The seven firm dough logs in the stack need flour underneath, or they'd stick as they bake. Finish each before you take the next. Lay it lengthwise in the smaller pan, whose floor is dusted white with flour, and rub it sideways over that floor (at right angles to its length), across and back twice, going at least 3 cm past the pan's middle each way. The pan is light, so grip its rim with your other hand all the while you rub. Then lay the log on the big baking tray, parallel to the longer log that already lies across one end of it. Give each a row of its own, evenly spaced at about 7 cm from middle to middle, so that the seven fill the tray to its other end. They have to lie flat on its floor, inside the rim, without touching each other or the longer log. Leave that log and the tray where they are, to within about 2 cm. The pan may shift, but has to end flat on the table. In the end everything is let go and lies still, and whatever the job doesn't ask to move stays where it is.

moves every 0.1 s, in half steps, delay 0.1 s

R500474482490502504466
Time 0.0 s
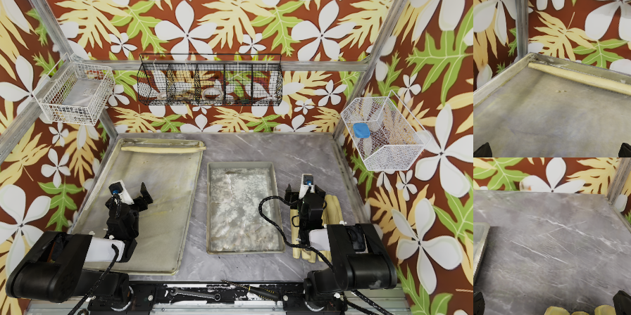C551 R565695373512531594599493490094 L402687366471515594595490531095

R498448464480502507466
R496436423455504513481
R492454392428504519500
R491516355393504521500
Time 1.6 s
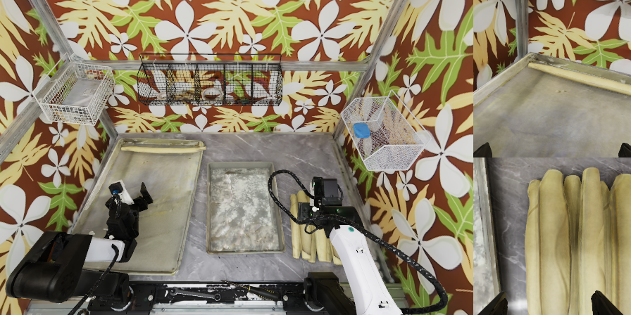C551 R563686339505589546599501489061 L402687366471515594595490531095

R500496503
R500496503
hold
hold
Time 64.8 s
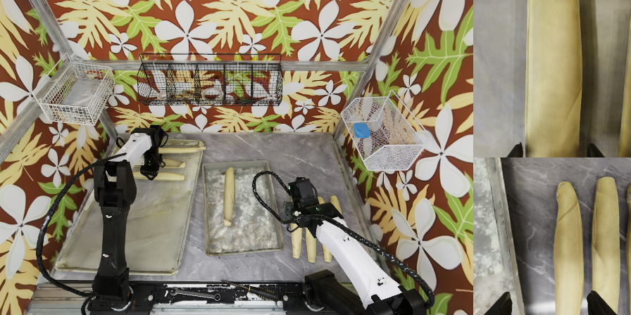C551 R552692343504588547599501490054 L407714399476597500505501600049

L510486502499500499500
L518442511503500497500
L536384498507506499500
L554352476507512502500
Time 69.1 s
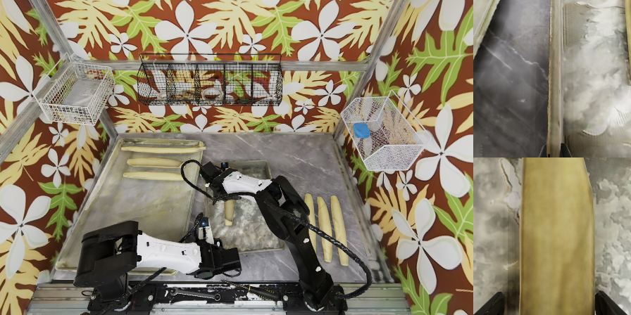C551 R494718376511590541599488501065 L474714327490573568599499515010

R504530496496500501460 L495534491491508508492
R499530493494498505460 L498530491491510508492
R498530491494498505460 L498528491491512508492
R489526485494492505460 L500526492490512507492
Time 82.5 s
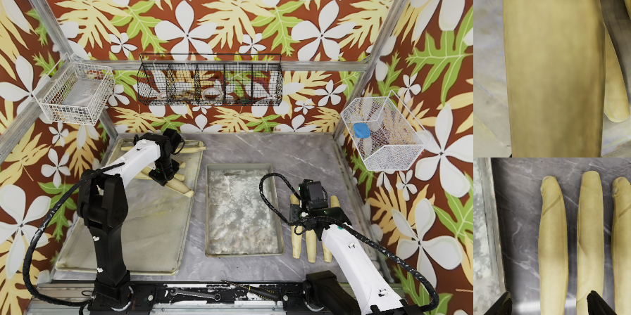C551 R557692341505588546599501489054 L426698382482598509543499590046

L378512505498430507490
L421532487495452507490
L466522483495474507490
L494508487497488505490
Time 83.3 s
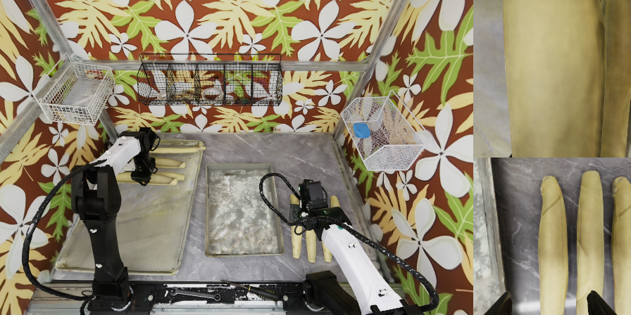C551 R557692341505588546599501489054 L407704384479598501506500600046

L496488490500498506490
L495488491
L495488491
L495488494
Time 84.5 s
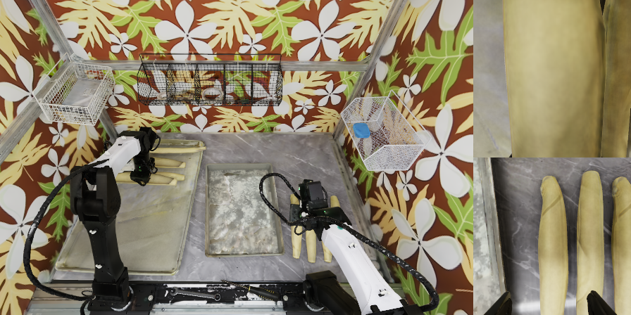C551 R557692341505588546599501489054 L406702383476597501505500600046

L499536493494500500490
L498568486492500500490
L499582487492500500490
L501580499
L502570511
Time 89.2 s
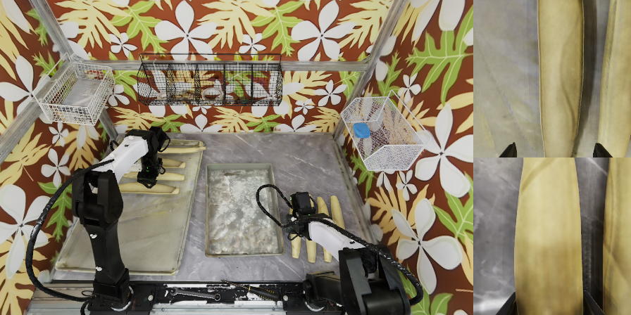C551 R558719342507593537599498488042 L415697379476597501505500600058

R493512504
R489458523512498505490 L520498474503516506484
R488404543524496506490 L544494447502532511484
R486364542522498507490 L577496415505558520491
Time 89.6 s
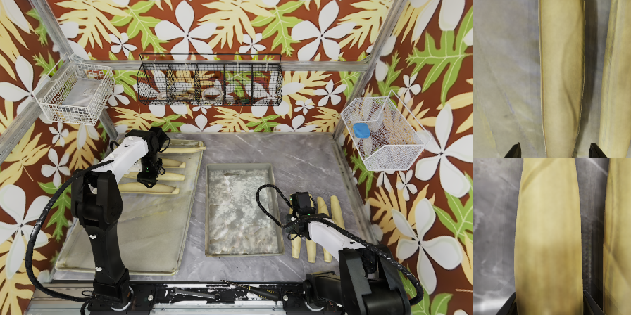C551 R558718342506593537599498488042 L417697377476597501507500600047

R489338539522498504490 L601498406510578526500
R454380533508496500490 L607504404515588529500
R421436523492494497490 L607506409520590531500
R381488529486492494490 L602506416525590531500
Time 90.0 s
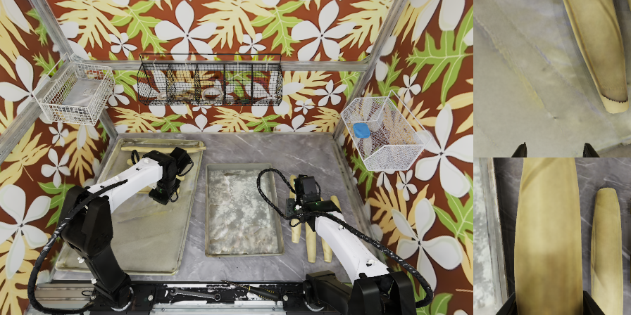C551 R553697350502588547600502491042 L435695357470594515546500589043

R366508542492496491490 L605504419530590530500
R361506561503502492490 L606504418534588526500
R359496576513504494490 L608500419536586522500
R357490583517506495490 L612502421537584518500
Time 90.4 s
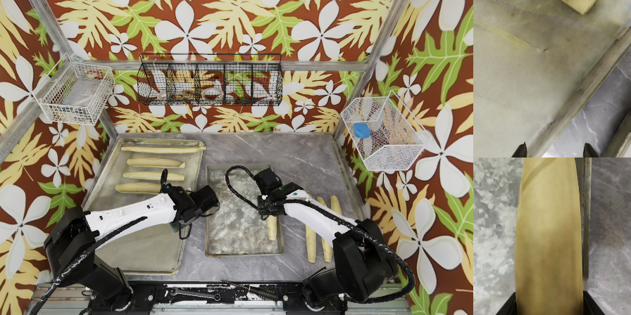C551 R529702353502594535600497502042 L454696339475588541584499554043

R355490584519506497490 L616502423539584516500
R357494580517504498490 L592524447532564512500
R362498571514502495490 L564546472526544508500
R394496555512502495490 L528546501519520507500
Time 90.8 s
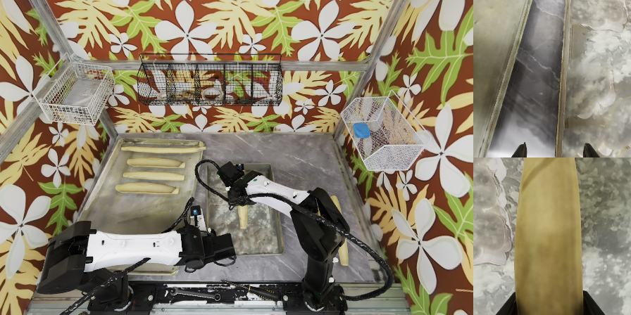C551 R503704364503593538600495505042 L472696324494580560599497514043

R421494541510502493490 L512534511515510508500
R466486525509504492490 L508514512511506503500
R492482518509506492490 L505510509510504505500
R504482513509506495490 L500512508508504506500
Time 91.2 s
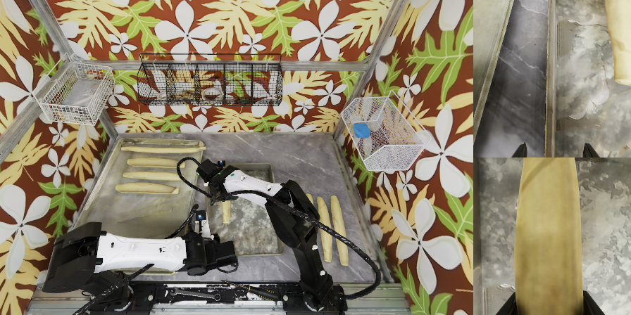C551 R490707369503592538600494507042 L474700324496577563600497509043

R504482513510504496490 L498512507507504507500
R499482514510504496490 L497512505505504509500
R499482514511504498490 L497510503503502506500
R498482513510504499490 L499506501
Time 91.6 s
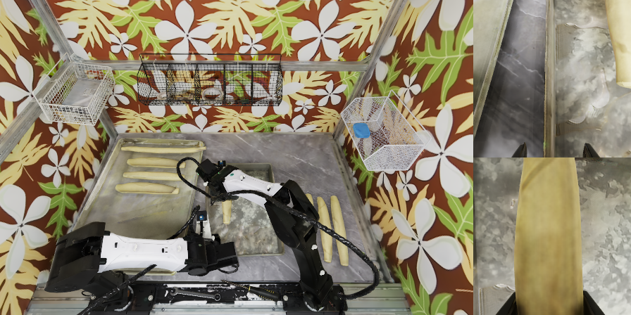C551 R491706369505592539599492506042 L474701325496575565600499508043

R498488510507502499490
R495490507
R497492505
R497498503
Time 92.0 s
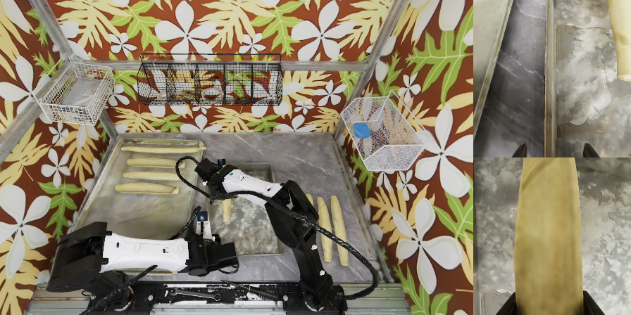C551 R491704371507591542599491505042 L474701325495575566600499508043

hold
hold
R497530500490500504490 L496530498498500504500
R496558498483500505490 L493562498500500508500
R500582494483500505490 L493578498498500507500
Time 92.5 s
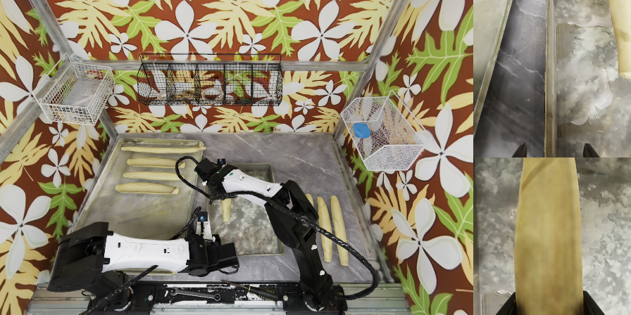C551 R490705371507591541599491505042 L474704325494575566600501508043

R505592488484500503490 L500574500
R509578489489500502490 L510548502502500493477
R510564491491502502490 L517532504502500490477
R507550496493502504490 L507526499499500496468
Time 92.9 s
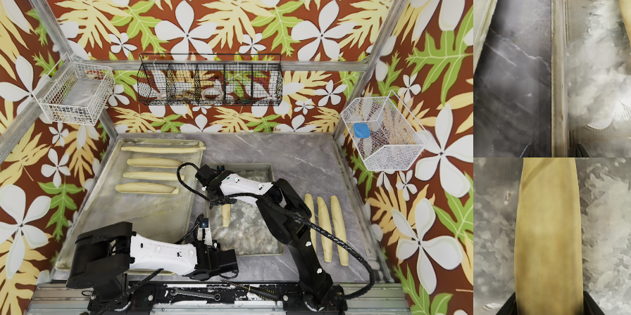C551 R490716370507593537599490506042 L473714325492574567600504508027

R507542496493502504490 L497524494496500501479
R509538495493502504490 L493524490491500502491
R512538492491500502490 L491524490490502507491
R551516491496500504490 L491530490490502507491
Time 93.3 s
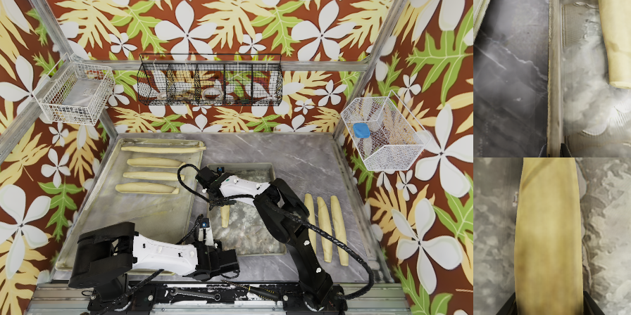C551 R489718370505592538600492506042 L475714326494573569600499509010

R588494493497500505490 L492536491491502508491
R632496494 L497532494491502505492
R657496498 L499528496490502507492
R643498500494496500490 L502524496490502509492
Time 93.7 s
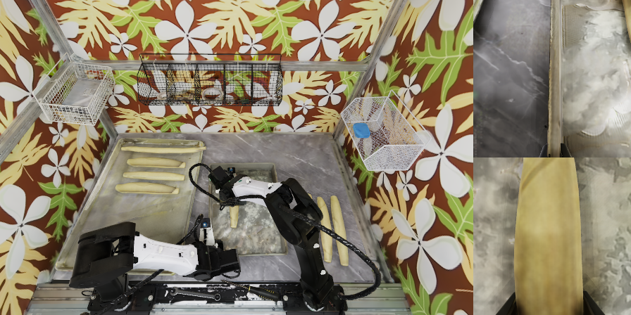C551 R502719370504592538600494502042 L476714327497572569600496509009

R623498499494492503490 L506522497490504509492
R580498496494488505490 L506520497491504508492
R500500500500500500490 L500500500500500500492
R500500500 L500500500
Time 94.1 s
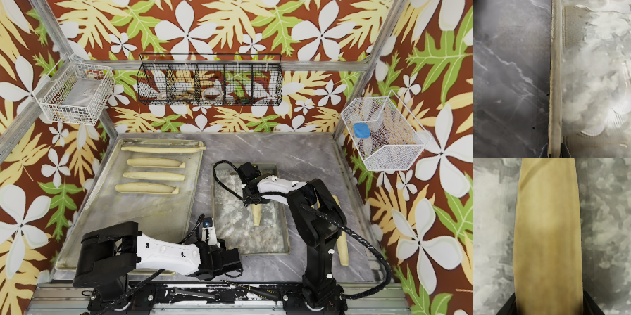C551 R522718372507593536600493499041 L479714327498572570599494509009

R494500500
R510504496
R513506496
R510506496
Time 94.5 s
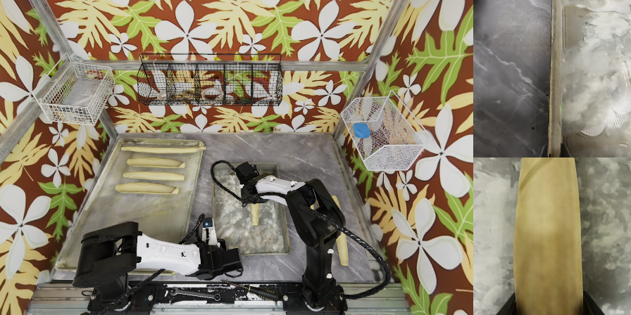C551 R520718372507592538600492500041 L479714327498572570599494509009

R510506496
R523508490494496505490 L499504501
R538512485491490508490 L497506500
R548508484494490508490 L497506500
R556506485494488503490 L497506500
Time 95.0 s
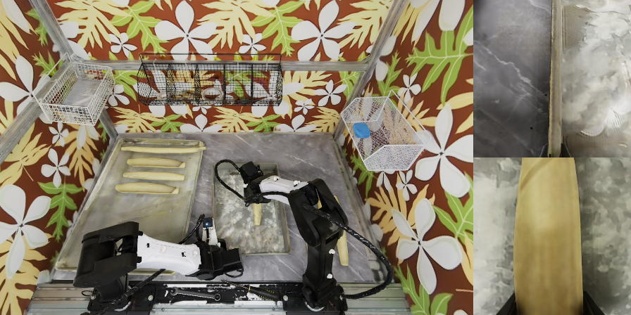C551 R523719373504593537600495499041 L479714327498572570599493509009

R485510492492490500490 L494506500
R409514501489492499490 L494506500
R358512498487494501490 L493506498
R334512488487494504490 L493506498
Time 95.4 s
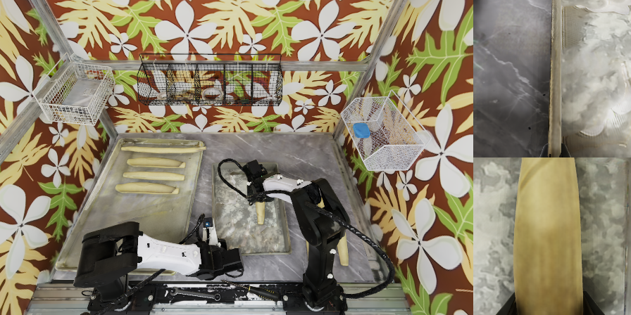C551 R522718375506593536600493501041 L479714327498572570599493510008

R351514472484500506490 L494506500
R380514468483504502490 L494506500
R426514472483508499490 L494506500
R456514472483506499490 L494506500
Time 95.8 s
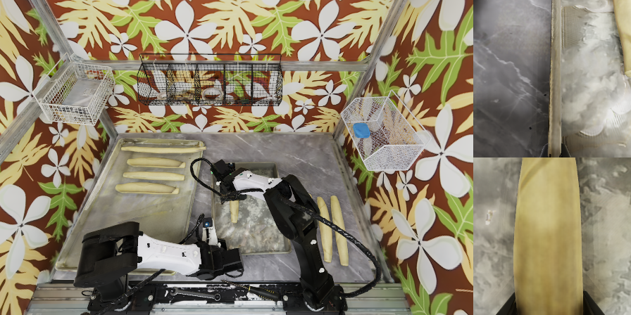C551 R496718375501594535600497505041 L479714327498572570599492510008

R543508467483504496490 L494506500
R612502463483502496490 L494506500
R654504461483500496490 L494506500
R677502470482500495490 L494506500
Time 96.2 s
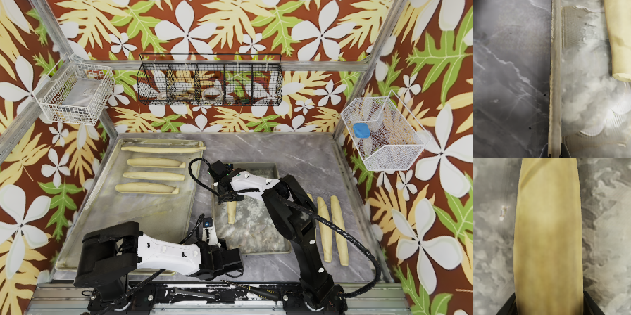C551 R499718373501594533600498504042 L479714327498572570599492510008

R654506483486498496490 L493506498
R621506485489492499490 L493506498
R574504484490488501490 L492506500
R552504483490488501490 L490506498
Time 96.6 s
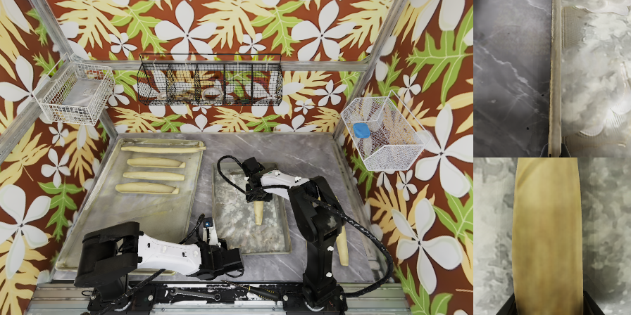C551 R525718373504596528600496498041 L480714327499572570599492510008

R467508490490488501490 L490506498
R397514496489490502490 L490506498
R353514495489494502490 L490506498
R329514484490496504490 L490506498
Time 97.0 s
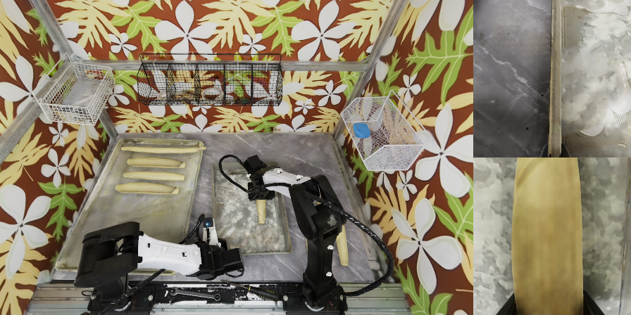C551 R522718375505596528600494502041 L480714327499571570599492510008

R349514469486500505490 L492506497
R376514467484506503490 L490506498
R422514470484508501490 L490506498
R453514472483508499490 L490506498498502504493
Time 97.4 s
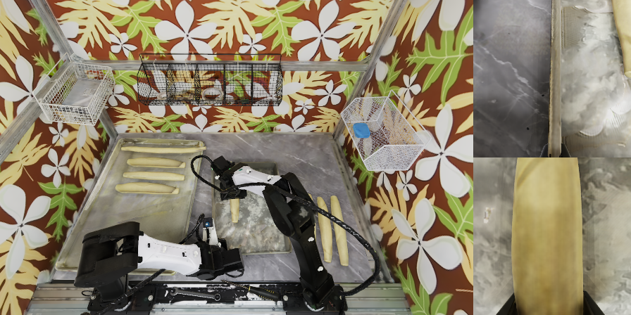C551 R496719375502596528600497506041 L480714327499571570599492510008

R540506467485506498490 L492506497498504504493
R610500463483502496490 L492506497498504504493
R652502460483500496490 L492506497498504504493
R677502470483500493490 L490506498498502504493
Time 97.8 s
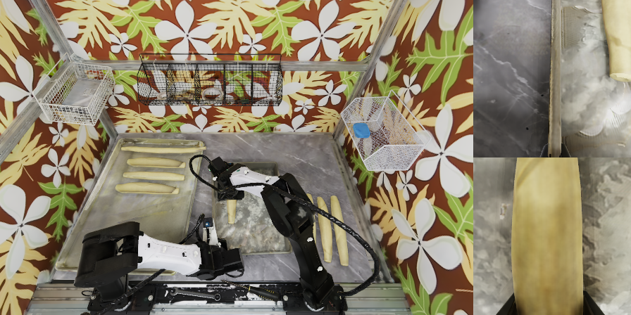C551 R499718373501597526600498503041 L480714327499571570599491510008

R654504483486498496490 L490506498497502505493
R623504484489492499490 L490506498497502505493
R580504482490488501490 L489506497497502505493
R551504481490488501490 L489506497498502507493
